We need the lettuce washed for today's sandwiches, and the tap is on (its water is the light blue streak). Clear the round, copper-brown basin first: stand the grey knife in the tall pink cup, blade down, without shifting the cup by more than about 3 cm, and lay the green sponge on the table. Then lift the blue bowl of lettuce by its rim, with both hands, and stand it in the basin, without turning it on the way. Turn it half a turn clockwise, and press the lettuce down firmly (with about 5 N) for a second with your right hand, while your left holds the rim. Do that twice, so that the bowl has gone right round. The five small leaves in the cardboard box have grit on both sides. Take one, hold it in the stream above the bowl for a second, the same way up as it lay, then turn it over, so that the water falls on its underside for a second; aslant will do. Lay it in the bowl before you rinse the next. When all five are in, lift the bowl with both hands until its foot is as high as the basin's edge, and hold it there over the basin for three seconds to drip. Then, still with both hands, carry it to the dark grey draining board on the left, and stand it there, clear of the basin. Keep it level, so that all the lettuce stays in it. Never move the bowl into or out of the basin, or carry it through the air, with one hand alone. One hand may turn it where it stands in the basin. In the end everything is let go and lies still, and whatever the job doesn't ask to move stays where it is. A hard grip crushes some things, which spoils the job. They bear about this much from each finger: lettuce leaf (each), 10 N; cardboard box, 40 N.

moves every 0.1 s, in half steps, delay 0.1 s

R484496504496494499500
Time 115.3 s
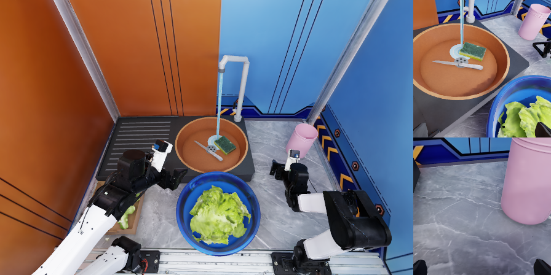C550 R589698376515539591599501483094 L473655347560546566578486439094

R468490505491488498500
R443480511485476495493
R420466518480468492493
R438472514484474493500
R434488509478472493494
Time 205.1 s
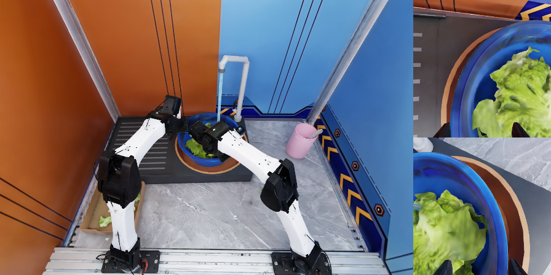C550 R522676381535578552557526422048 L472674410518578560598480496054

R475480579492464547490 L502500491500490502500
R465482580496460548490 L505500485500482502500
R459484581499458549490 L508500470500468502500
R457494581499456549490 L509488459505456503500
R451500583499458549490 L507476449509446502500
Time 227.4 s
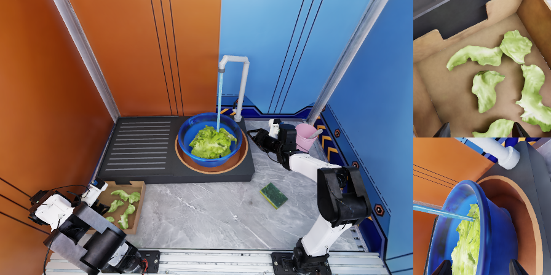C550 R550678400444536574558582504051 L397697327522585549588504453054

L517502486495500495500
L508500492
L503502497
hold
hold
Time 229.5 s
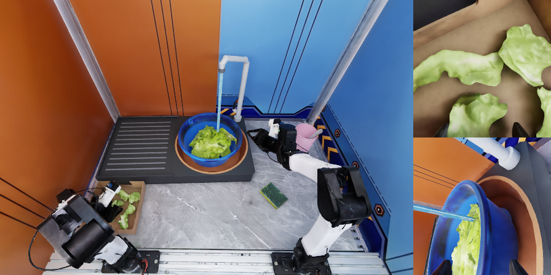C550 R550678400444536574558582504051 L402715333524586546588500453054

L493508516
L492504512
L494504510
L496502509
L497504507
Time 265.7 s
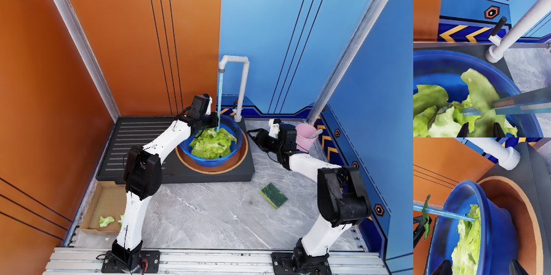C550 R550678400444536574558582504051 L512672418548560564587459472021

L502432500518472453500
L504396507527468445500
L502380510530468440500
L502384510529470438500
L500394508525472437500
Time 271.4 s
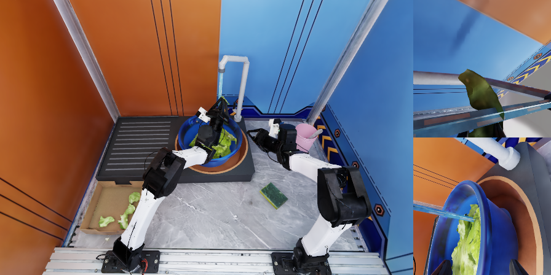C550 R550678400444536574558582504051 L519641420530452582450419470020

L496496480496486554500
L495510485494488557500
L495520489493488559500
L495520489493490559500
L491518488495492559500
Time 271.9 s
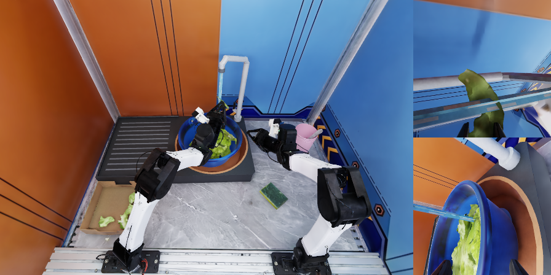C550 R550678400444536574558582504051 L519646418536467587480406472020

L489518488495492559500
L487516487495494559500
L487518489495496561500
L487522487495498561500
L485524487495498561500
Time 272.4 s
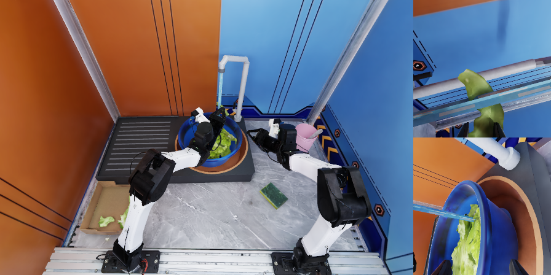C550 R550678400444536574558582504051 L519654417541485590514403478020

L485526487493500561500
L485528487493502561500
L484526485493504561500
L482526486493506561500
L482524486493508559500
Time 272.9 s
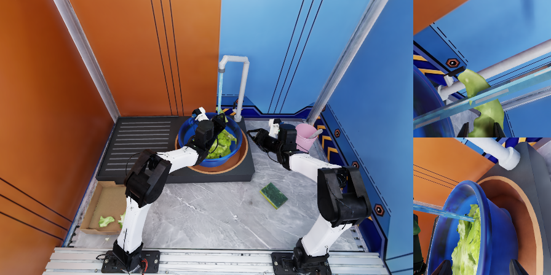C550 R550678400444536574558582504051 L518663416544506590546413483020

L482520486495510559500
L483514487497510558500
L485506487498512556500
L487500489498516554500
L485502489498516554500
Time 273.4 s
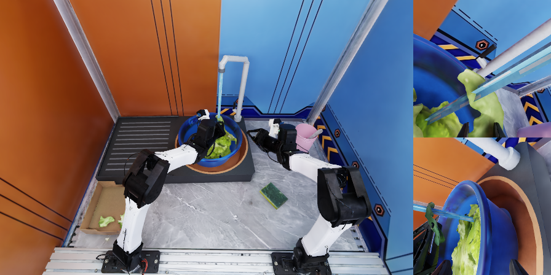C550 R550678400444536574558582504051 L517674415544528585573433485020

L483508489496518554500
L483516487494520555500
L483536487493520553500
L483554489491520551500
L486574491492516539500
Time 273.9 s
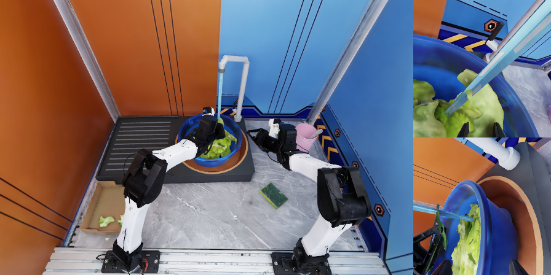C550 R550678400444536574558582504051 L517678414542544579587457478020

L487586495494510526500
L487566497495506515500
L487544497496504509500
L489516498501502504527
L490504500503500503527
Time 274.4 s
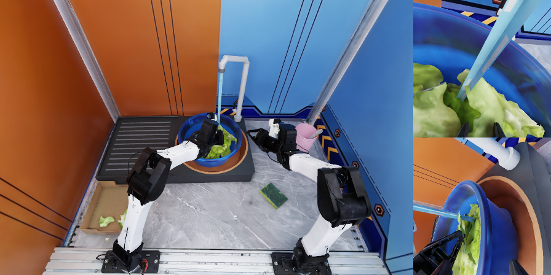C550 R550678400444536574558582504051 L516689413541552575591467474026

L489504498501500504515
L489506498
L489506498
L491502498
L489464488
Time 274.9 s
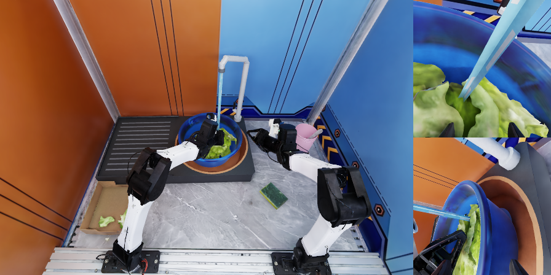C550 R550678400444536574558582504051 L515690413540553575591468473046

L486424476
L463396455497492497500
L443372439493482495500
L425396433488472492500
L418438436484464493500
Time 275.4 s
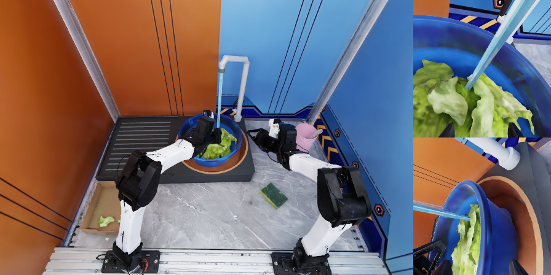C550 R550677400444536574558582504051 L510678407538554575592468476046

L419488440479464497500
L417516443475462497500
L415512441477460497500
L415496443483460496500
L414484444487458495505
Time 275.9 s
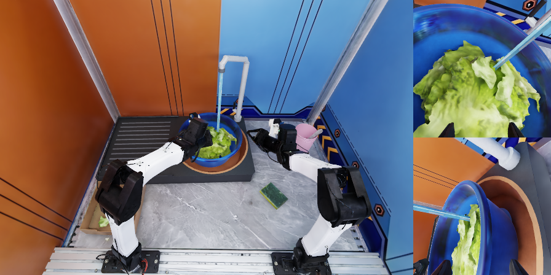C550 R550677400444536574558582504051 L497676396525562574594465498046

L413484442488458494505
L411492440487456495500
L408500439485456497500
L408502439485456497500
L407506435485456499500
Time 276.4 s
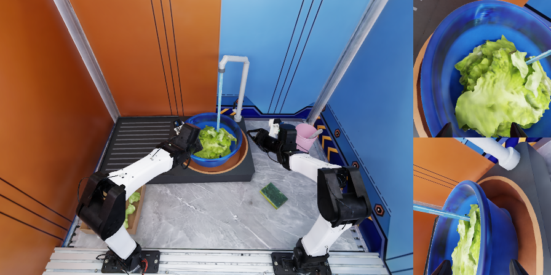C550 R550677400444536574558582504051 L483675386510567573591463521051

L430502452490466500500
L429504450490466500500
L427506447490466500500
L414512435488462501500
L431502450492468502500
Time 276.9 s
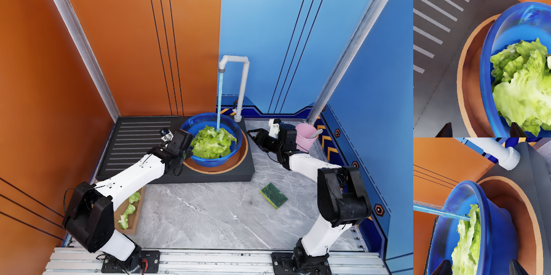C550 R550677400444536574558582504051 L471678376498572569585465540051

L431504450492466502505
L426510445490464502505
L413518433486460503500
L430508446491468504500
L430508446491468504500
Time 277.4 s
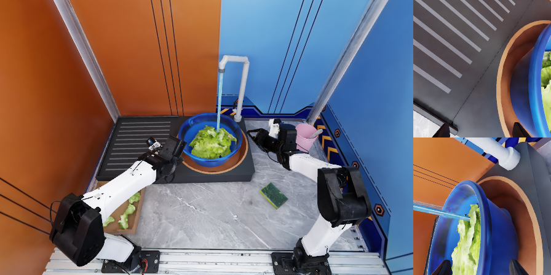C550 R550677400444536574558582504051 L459680368487576563576467556055

L427512441491466504500
L417518433489460507500
L412518430487456507500
L412520428487456507500
L417520431487458507500
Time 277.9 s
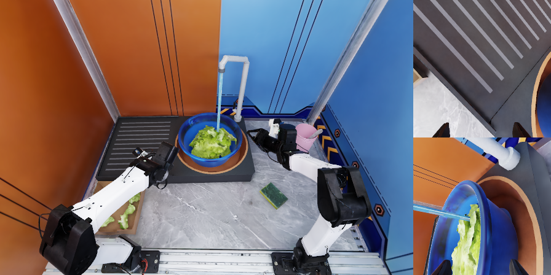C550 R550677400444536574558582504051 L448684359475580555563470571055

L416520427485456507500
L418518426485454507500
L426516435488460509500
L425518431486456509500
L422518427486452509500
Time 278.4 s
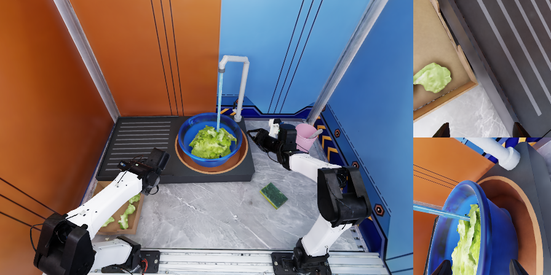C550 R550677400444536574558582504051 L435689349464583542544476586055

L435512439488460509500
L434514433486458511500
L433512431484454512500
L426516424482448512500
L423518421480444513500
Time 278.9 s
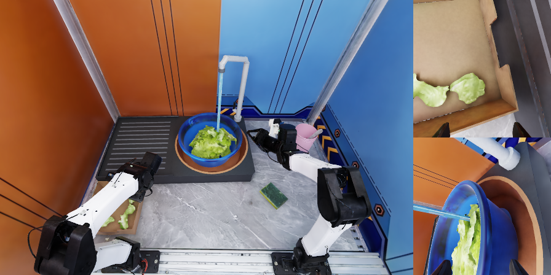C550 R550677400444536574558582504051 L425693341455585526520482596055

L427520420478444511500
L436518424476448512500
L453510439480460511500
L463506443482466510500
L465504446482468510500
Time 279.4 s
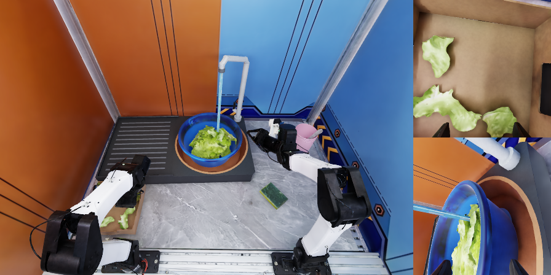C550 R550677400444536574558582504051 L414697333449586505490489599055

L465502446482470510500
L473500453481478508500
L477496454483480508500
L480496455481482508500
L480496455481482508500
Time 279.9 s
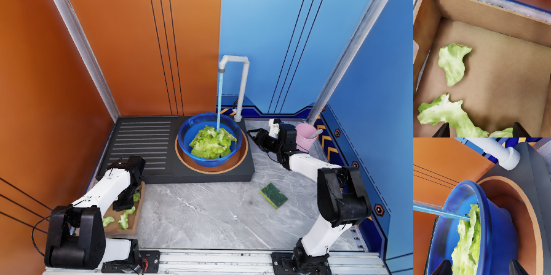C550 R550677400444536574558582504051 L410699329448586495475491596055

L480496455481482508500
L480494457481482508500
L480494457481482506500
L485492460483486506500
L490488465485490505500
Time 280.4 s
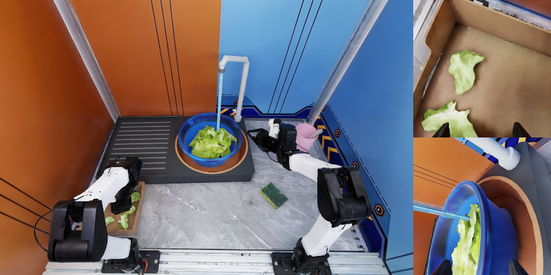C550 R550677400444536574558582504051 L407701327449585487466494594055

L493486469487496505500
L495486470485496505500
L495488470485496505500
L495486470485496505500
L494488475487498505500
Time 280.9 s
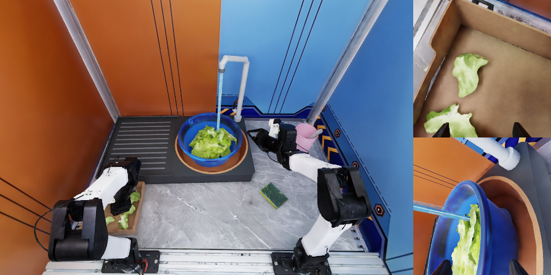C550 R550677400444536574558582504051 L407701325449585484464495593055

L496488480491500504500
L495490487493500504500
L498492492
L500496498
hold
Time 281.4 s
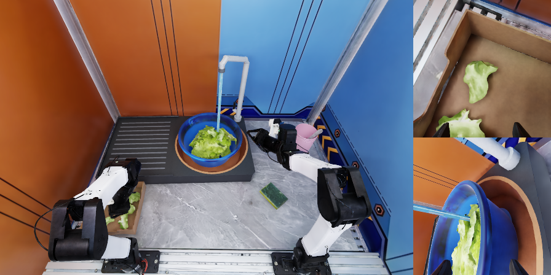C550 R550677400444536574558582504051 L406699322447583480463499593055

hold
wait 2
L487524497
L473546490
L461570482500504500500
L455580483502506500500
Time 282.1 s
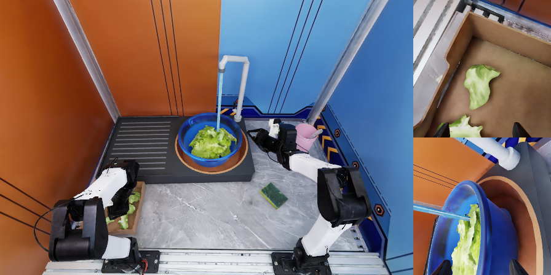C550 R550677400444536574558582504051 L404702320448582478461500592055

L460570497504510501500
L465556510506510501500
L471546515509510502500
L472540512507508503500
L481528508506506501500
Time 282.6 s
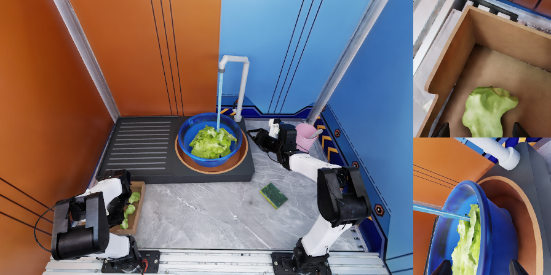C550 R550677400444536574558582504051 L397714317448582478462501592055

L488518509504506501500
L494510508504506501500
L497508503
L498508498
L498508498
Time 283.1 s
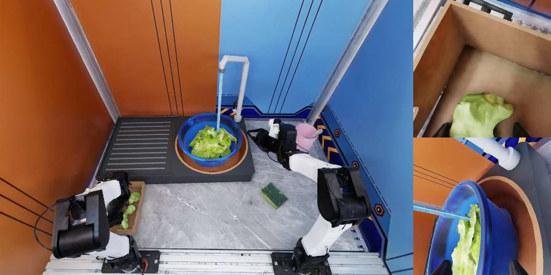C550 R550677400444536574558582504051 L396716318447583480464499593055

L498506498500502500475
L498502500500500500475
L498500500500500502486
hold
hold
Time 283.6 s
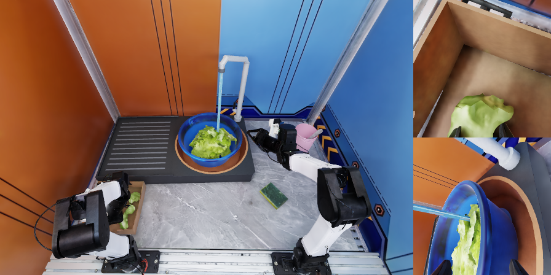C550 R550677400444536574558582504051 L395717318447582481465499594031

hold
L506474501
L513448503
L523420509502502500500
L529402518504506499500
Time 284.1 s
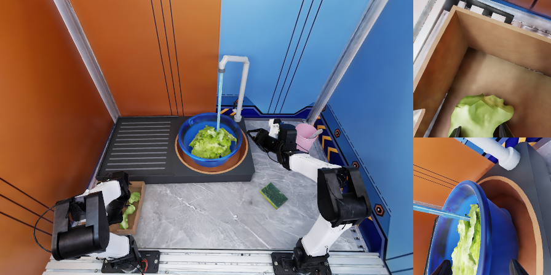C550 R550677400444536574558582504051 L396714318446582481465499594031

L542414521503520497500
L554434523499530494500
L563454527498540492500
L564464537502544491500
L568468546504546491500
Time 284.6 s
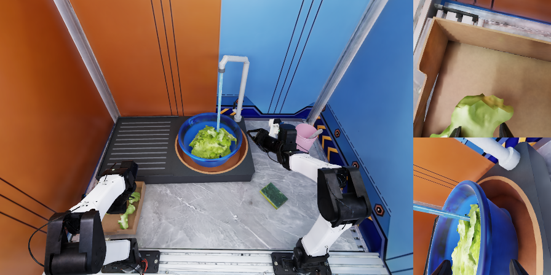C550 R550677400444536574558582504051 L404701325444582494483496599031

L572468554506548488500
L575466561508548488500
L576466563508546488500
L558472548508534488500
L561474552508532488500
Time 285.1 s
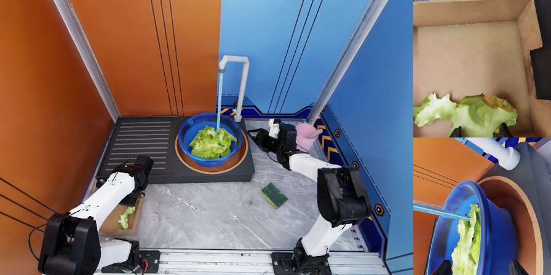C550 R550677400444536574558582504051 L417695335447584514514493599031

L566474555508534488500
L566474557508534488500
L574472563510534488500
L574472565510534488500
L578470566510534488500
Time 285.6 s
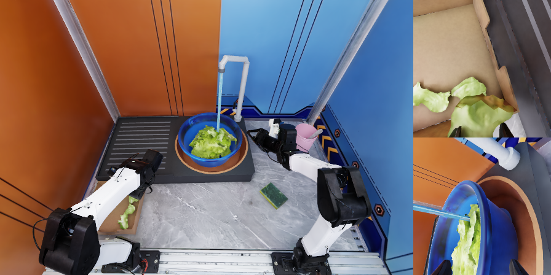C550 R550677400444536574558582504051 L427692344454585526533490594031

L581470570511534487500
L581468570511534487500
L584468571511534487500
L566472555510526488500
L568472554510526488500
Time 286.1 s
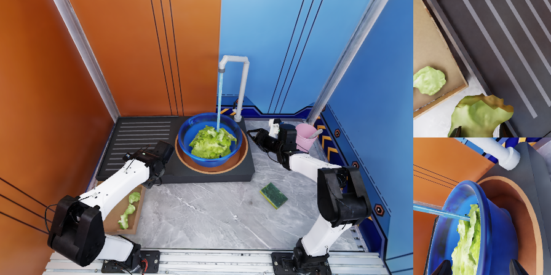C550 R550677400444536574558582504051 L439688355462585537551485585031

L573470559510528488500
L585466569511532487500
L572470556510526490500
L572468556512524489500
L574466557512526489500
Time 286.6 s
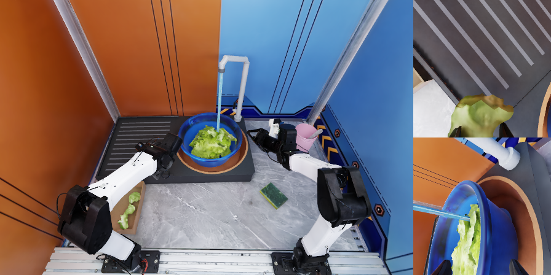C550 R550677400444536574558582504051 L449684364470584545562482576031

L587462569513528487500
L572468556511524487500
L572468556514524489500
L577466559514526489500
L590460570516528488500
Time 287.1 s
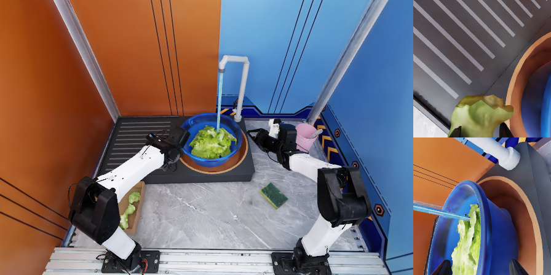C550 R550677400444536574558582504051 L459681373477583552571478567031

L576464557513524487500
L574464555514524489500
L576462557514524489500
L592456570516528488500
L578464554514524489500
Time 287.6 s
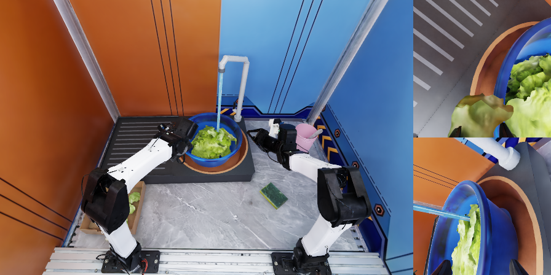C550 R550677400444536574558582504051 L470677383485580558578474556031

L578462554516524488500
L580460556516524490500
L593454569520526487500
L578460554516522488500
L577462552516524490500
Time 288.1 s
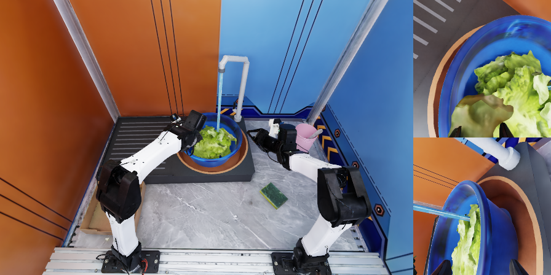C550 R550677400444536574558582504051 L481674393493576564584470545031

L580458556516524490500
L593452567520528489500
L579460552516524490500
L577460550516524490500
L582456553518524490500
